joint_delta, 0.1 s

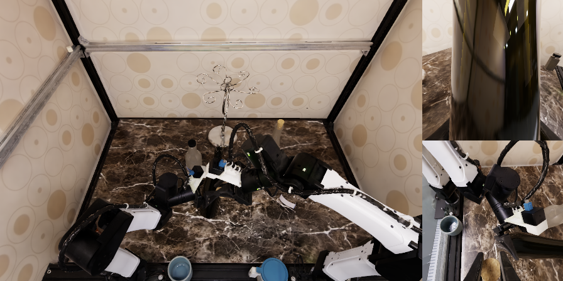R joints 55 81 88 -53 -21 -22, 170 35 319, 9 75 -65, 100 -9 2, 20. L joints -30 85 21 51 38 1, 270 43 156, 38 -91 -17, -90 -41 13, 69. Camera -127 54 899, 63 0 -77, 1 -100 0

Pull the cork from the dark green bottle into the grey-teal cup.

R536538519468516484480 L539410470543488497460
